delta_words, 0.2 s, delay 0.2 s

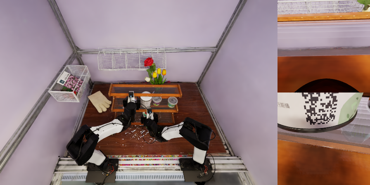R 64 807 454, -15 32 94, 99 -2 16, 83. L -55 671 513, 2 18 98, 100 3 -2, 72. Camera 891, -1 77 64, 100 1 0

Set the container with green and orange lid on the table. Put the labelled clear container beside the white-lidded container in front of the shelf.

R right 2 up 14 near 2 tipaway 1 tipleft 1 close 10 L left 2 up 11 near 3 tipaway 1 tipright 1 close 7
